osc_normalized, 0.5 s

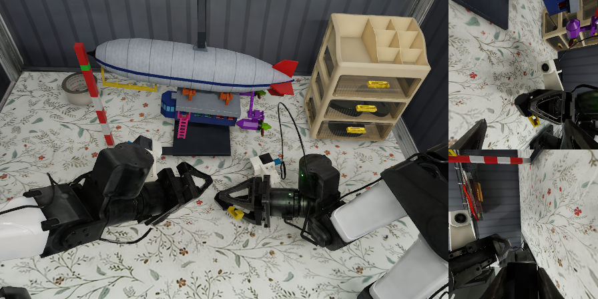R 228 -47 99, 17 97 -19, -4 -19 -98, 29. L 220 23 148, 50 -68 -54, 1 -62 78, 82. Camera -122 2 696, 63 -6 -78, -4 -100 5

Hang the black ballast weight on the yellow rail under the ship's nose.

[-0.087, 0.104, 0.024, -0.075, -0.543, 0.155, 0.59, -0.064, 0.224, 0.030, 0.131, 0.486, 0.213, -0.88]
